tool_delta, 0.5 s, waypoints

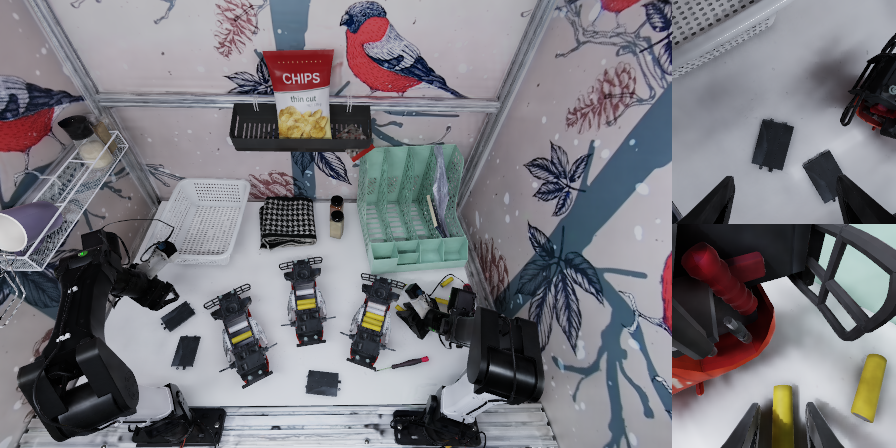R 225 888 410, -60 59 55, 68 1 73, 30. L -418 744 391, 21 92 33, 87 -2 -50, 70. Camera 903, 2 77 64, 100 -3 0

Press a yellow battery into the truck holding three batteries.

R499500500500500500478 L500500500500500500501
